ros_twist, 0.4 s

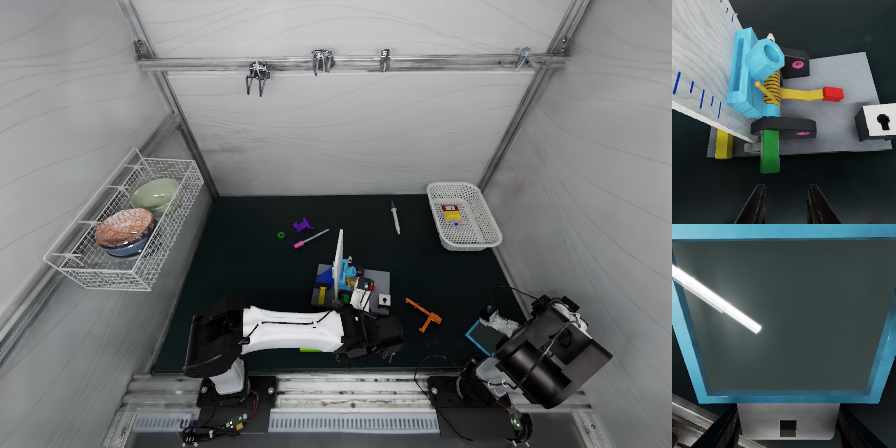R 101 -448 20, 0 2 -100, 63 -78 -1, 60. L 179 -2 130, 73 0 -68, -17 -97 -18, 28. Camera -134 37 862, 65 1 -76, 0 -100 -1

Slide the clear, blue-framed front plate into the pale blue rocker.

right_twist: {linear: {x: 0.106, y: 0.113, z: 0.188}, angular: {x: -0.10, y: -0.79, z: -0.02}}
right_gripper: {position: 0.018}
left_twist: {linear: {x: 0.022, y: -0.150, z: 0.176}, angular: {x: -0.95, y: -0.08, z: -0.56}}
left_gripper: {position: 0.028}
